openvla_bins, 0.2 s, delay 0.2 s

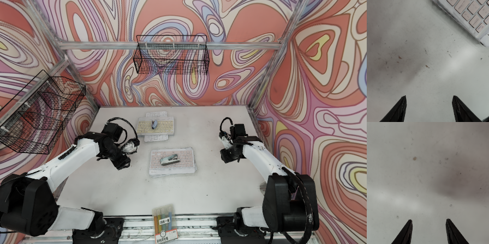R 227 183 777, -8 42 90, 94 -26 21, 46. L -295 196 746, 10 53 84, 67 59 -45, 62. Camera 797, 0 -63 -78

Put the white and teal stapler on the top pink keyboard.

128 128 128 128 128 128 128 108 137 132 121 122 120 171
